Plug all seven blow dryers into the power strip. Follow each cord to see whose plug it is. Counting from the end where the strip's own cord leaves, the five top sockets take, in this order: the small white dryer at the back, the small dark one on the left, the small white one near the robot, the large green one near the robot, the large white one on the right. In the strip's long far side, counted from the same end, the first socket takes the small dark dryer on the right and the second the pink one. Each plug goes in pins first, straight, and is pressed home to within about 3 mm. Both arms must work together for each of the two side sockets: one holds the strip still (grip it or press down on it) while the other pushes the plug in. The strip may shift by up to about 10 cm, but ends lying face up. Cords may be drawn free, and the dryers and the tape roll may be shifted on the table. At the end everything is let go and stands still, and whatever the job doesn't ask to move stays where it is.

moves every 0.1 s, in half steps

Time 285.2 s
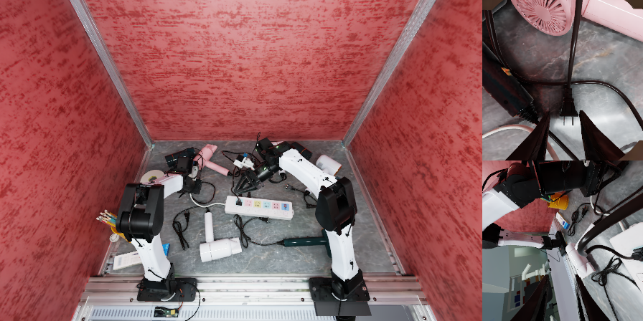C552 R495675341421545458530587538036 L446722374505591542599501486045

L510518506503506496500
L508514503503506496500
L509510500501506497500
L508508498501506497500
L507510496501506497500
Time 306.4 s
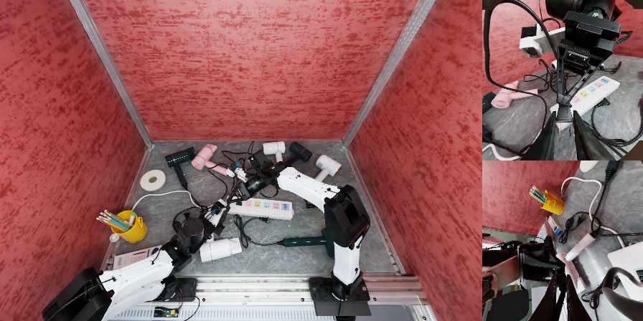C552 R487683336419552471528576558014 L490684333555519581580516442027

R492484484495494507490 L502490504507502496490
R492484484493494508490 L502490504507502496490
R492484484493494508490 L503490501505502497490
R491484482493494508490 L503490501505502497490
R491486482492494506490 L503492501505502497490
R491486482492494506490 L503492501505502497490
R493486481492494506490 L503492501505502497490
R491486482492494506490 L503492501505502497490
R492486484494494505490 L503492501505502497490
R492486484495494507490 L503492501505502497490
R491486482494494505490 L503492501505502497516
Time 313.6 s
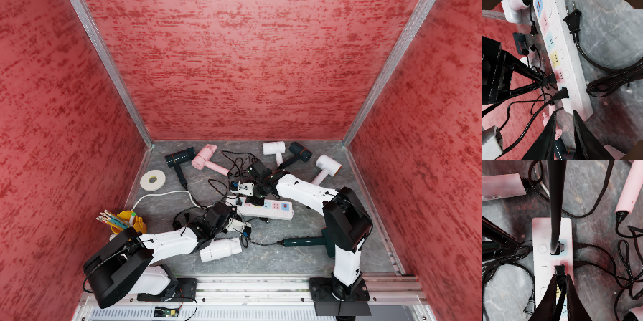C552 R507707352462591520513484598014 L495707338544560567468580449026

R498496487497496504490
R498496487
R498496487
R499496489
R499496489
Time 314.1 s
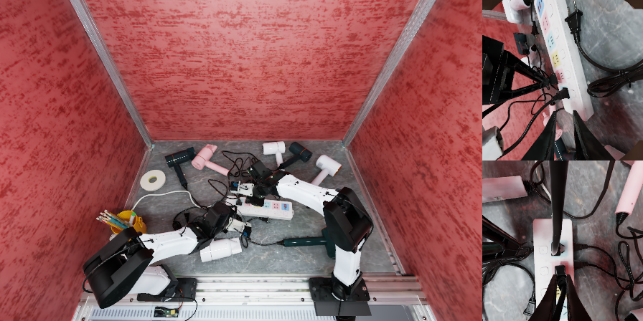C552 R506707352461590520513484598014 L495707339544559568469581450026

R502496490
R503496492
R502496495
R504496498
R503496501
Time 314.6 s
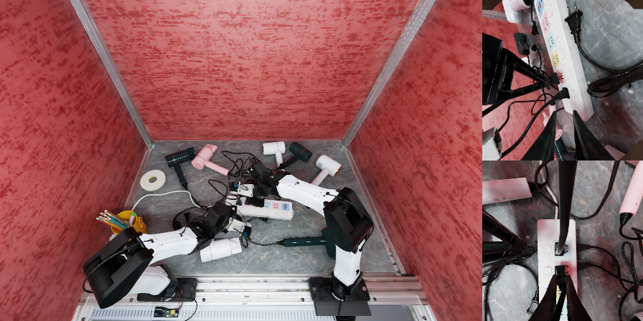C552 R506707351460590518512486598014 L495707339544559568469581450026

R503496501
R502496504
R502496504
R502496504
R500496504
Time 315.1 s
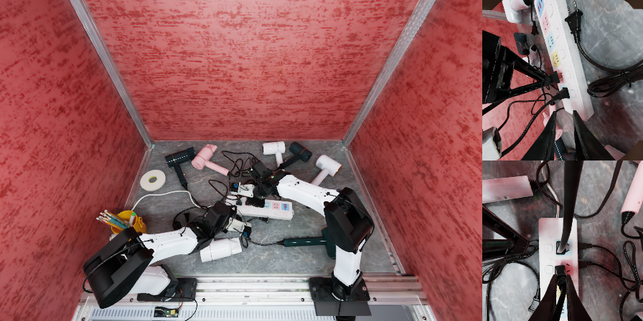C552 R507707350461590517512487598014 L495707339544559568469581450026

R498496505
R497496508
R497494508
R498490510
R498490510504502503490
R497490513
R497490513
R498490514
R498490514
R498490514
R496490515
R498490514
R498490514
R496492511
R496494509
R496496506
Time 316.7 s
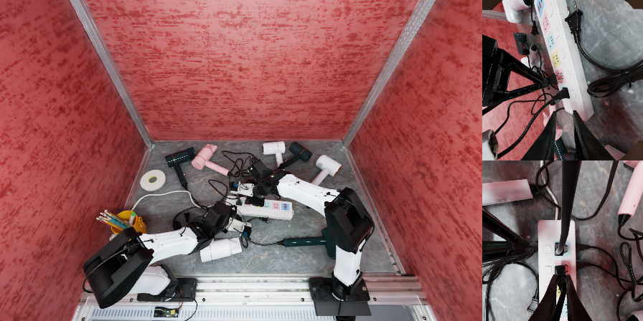C552 R506706351460590518512486598014 L495707339544559568469581450026

R498500505
hold
hold
hold
hold
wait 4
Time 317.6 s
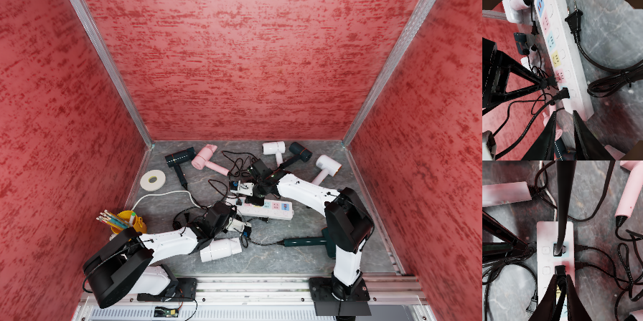C552 R506705351460590519512485598014 L495707339544559568469581450026

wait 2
R502504499
R504504498
R505506497
R505506497
R504506496
R506506495
R506508495
R505508493
R505506493
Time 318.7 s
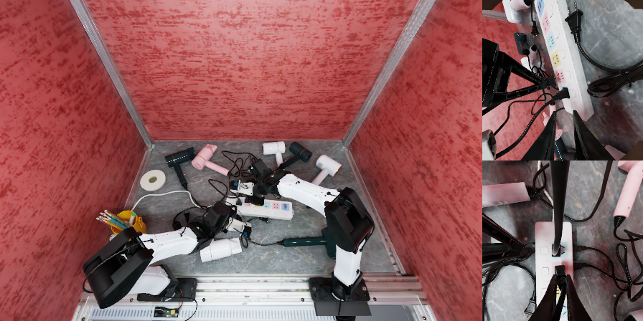C552 R506706352459589519512484598014 L495706339544559568469581450026

R505506493
R504502494
R504502494
R503500496
R503500496
R503500496
R503500496
hold
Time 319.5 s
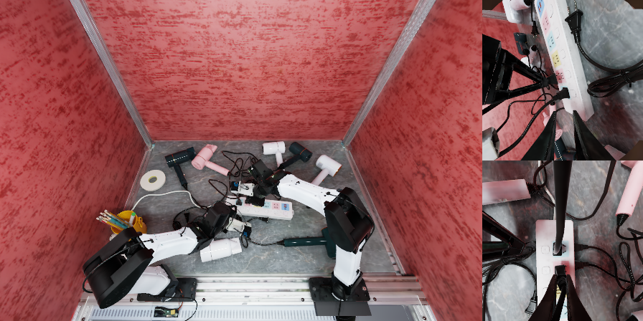C552 R506706351460590519512485598014 L495706339544559568469581450026

hold
hold
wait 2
R500500500
R500502500
R498502501
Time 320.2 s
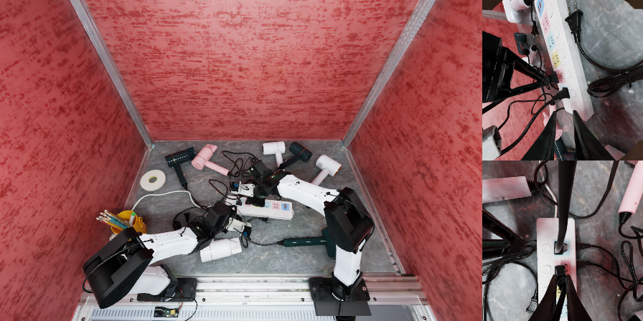C552 R507707351460590518512486598014 L495706339544559568469581450026

R498502501500500500490
R496502502
R496504502
R496508502499500498490
R496510502
R496512502502500499490
R497514504503500501490
R497516504
R499516503
R498512501
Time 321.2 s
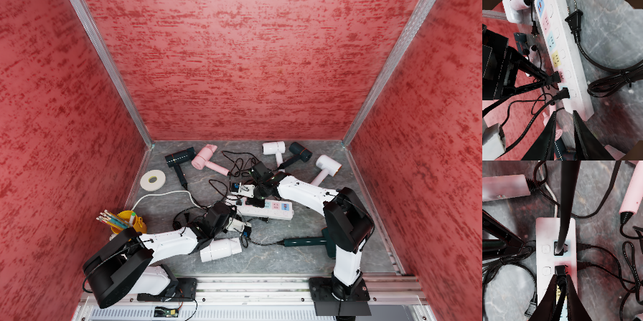C552 R507708351460590518512485598014 L495706339544559568469581450026

R498510501
R498508501
R500508500
R501508502
R501508502
R501508502
R501508502
R501508502
R501506502
R501506502
R499506503
R498506501
R498506501
R501506502
R501504502
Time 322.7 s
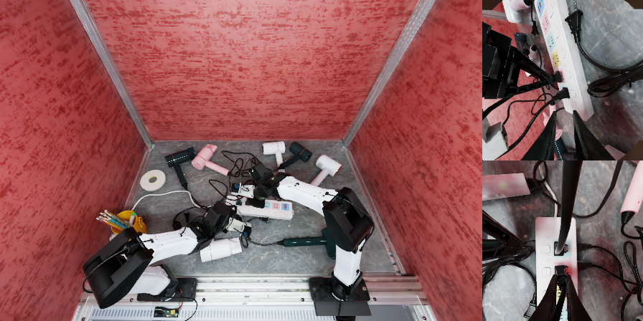C552 R507709351460590518512485598014 L495706339544559568469581450026

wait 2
R512518492495500494490
R523534484489502488490
R523532484492502488490
R521530483492502488490
R537552468483502479490
R553572453475502472490
R568594439469504464490
R583610425462504456490
R583608425462504456490
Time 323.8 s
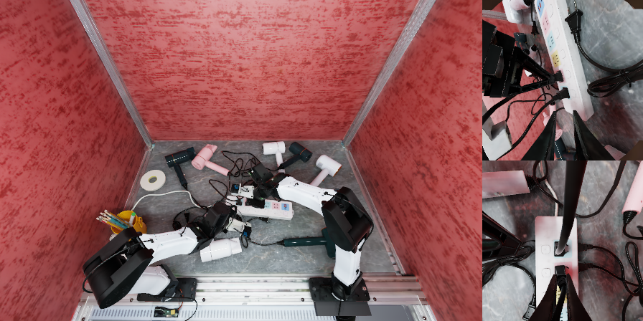C552 R507710351460590518511485598014 L495707339544559568469581450026

R581606426462504456490
R581604426462504456490
R581598426463504458490
R582598427463504458490
R582598427463504458490
R582598427463504458490
R581598426463504458490
R581598426463504458490
R581598426463504458490
R582598427463504458490
R581598426463504458490
R581598426463504458490
R500500500500500500490
hold
R502504499
R504506496
R504506496
R504506496496500497517 L486492489494494496500
R504506496496500497517 L471484479488486495500
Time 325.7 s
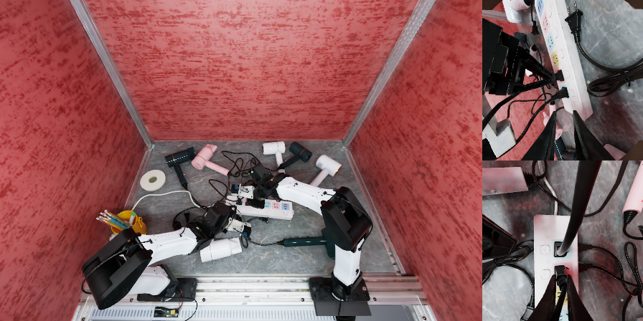C552 R507711351460590519511484598015 L495706338544559568469581450026

R504506494496500497515 L454478467480480492500
R503502492 L446482460475474490500
R507476492 L435494456467468492505
R515456490 L427502454462462492505
R529430486 L426506459458458492505
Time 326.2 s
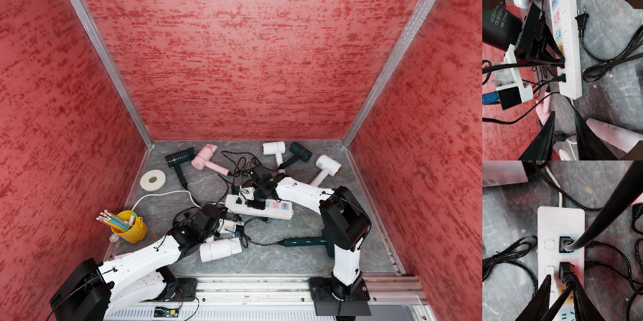C552 R509713350464592516511487599030 L485699331539563567485576437030

R539404485 L427502467460454491500
R546384481507496505506 L436500479462454490500
R546382477513492507506 L440500483462454488500
R531408478510490506500 L457502486470464490500
R529430465517480503500 L460500487472464489500
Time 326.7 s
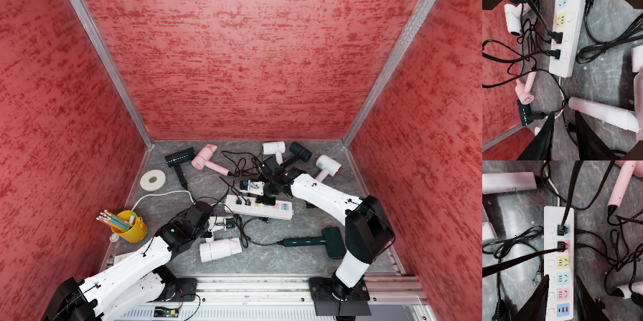C552 R516697348462590521510481598036 L474699328526574563508563423032

R530450453524474499500 L461498488471462488500
R530456444532468497500 L455494496470456486505
R523448453542464499500 L457492495469454482505
R506444463547462501500 L460496491469454482500
R499448467549462500500 L461502488469454482500
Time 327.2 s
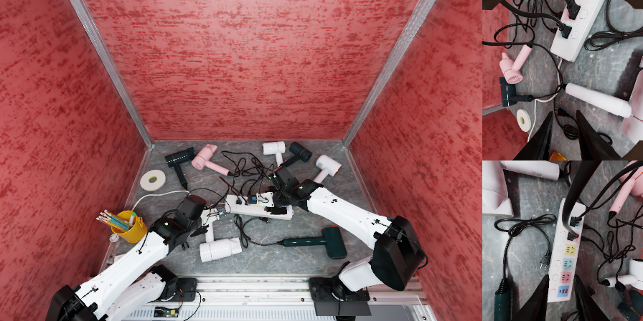C552 R523693338462589527494468595036 L465698328516580558532551420036

R492454471549464500500 L463504489469454482500
R488454472549466500500 L464504491469454482500
R481454476552466501500 L466504495470454481500
R475454477552468501500 L469504496470452481500
R470454480553468503500 L471506496471452483505
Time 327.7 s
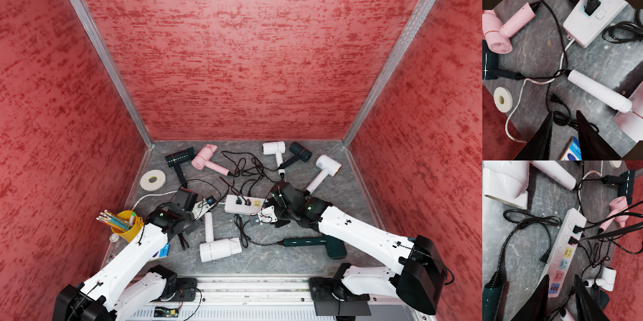C552 R522690329458581541470445578036 L456699328507588548562534429037

R464454482553468503500 L475506499473452482505
R461454484554470504500 L477508503473452482500
R457452481555472506500 L478510505473450482500
R456450480555474508500 L479512508474450484500
R454446480555474511500 L482512509474450484500
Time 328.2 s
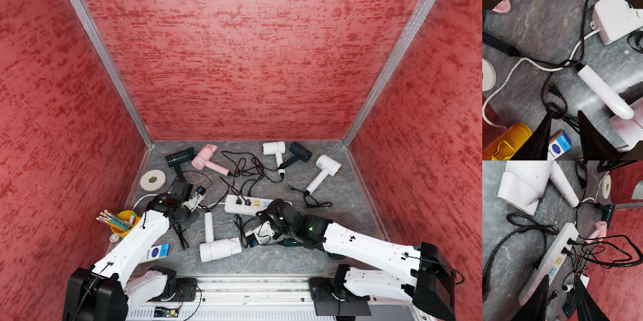C552 R515689322451570551453429553036 L450701330502593536583519448040

R466448495542484512500 L484514513476450483500
R479450506529492512500 L485514514477448485500
R486452512520498512500 L487516518475448486505
R490458507515498512500 L489518519475448486505
R491462504511498512500 L489520519476448488500
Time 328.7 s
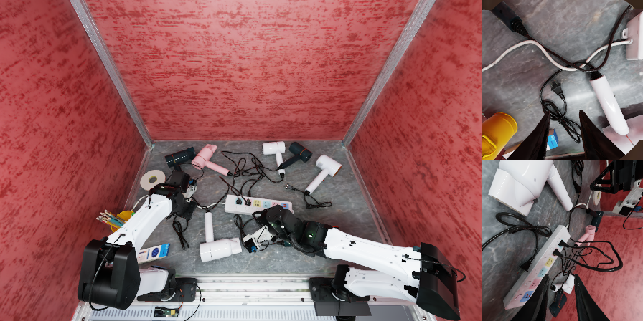C552 R513687322447564557451423541036 L446705335499597524597507475045

R492464502508498512500 L488522517477446489500
R493470499507498510500 L493514508482460491500
R493482499505500506500 L495512507483462493500
R496492500 L495510507483466493500
L494512510481466494500
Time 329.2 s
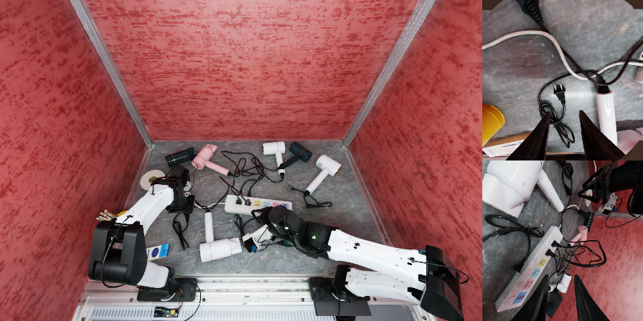C552 R511682322444558559455419538036 L444708339499599517600502499045

L496512504485474496500
R503504501 L497510499483476497500
L497510499483476497500
R502504499 L495510503483474497500
L494514501483472497500
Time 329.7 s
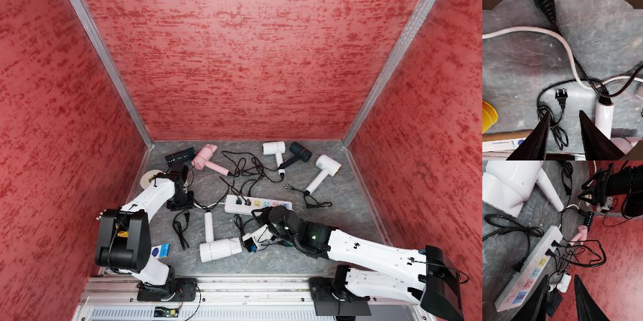C552 R511682322444558559455419538036 L443710342498599512599500513045

L496510497485478496500
L499506494486486498500
L500504491488492499500
L502502490488494499500
L502504490488496499500
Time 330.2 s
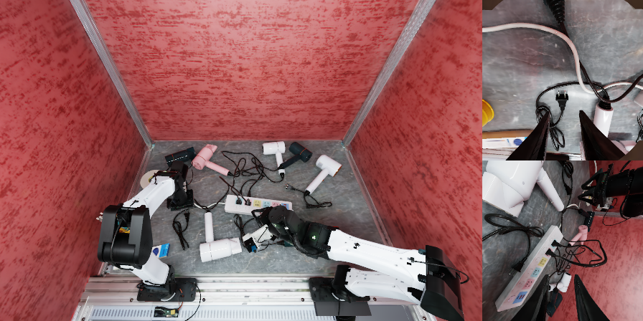C552 R512682322444558559455419538036 L442710342498599510598500519045

L502504490490496498500
L501504493491498500500
L501502493
hold
hold
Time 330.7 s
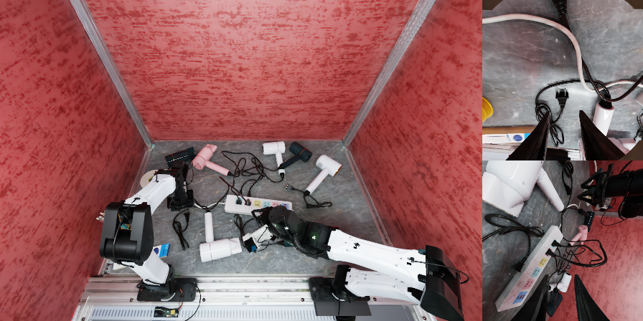C552 R512682322444558559455419538036 L442711341498600505598500521045

hold
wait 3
L497520504
L494538505
L495538503
L493544499
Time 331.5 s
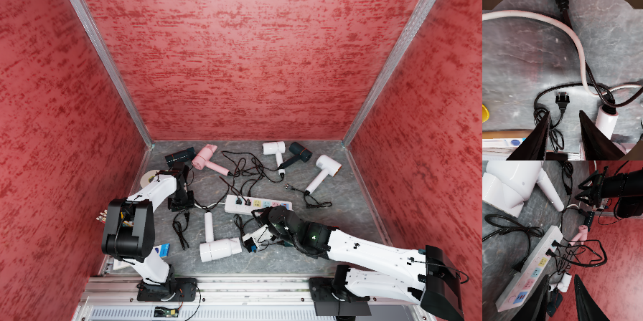C552 R511682322444559559455419538036 L442714342498600504598501521045

L493544499
L493540499
L495538498
L496532497
L496530497
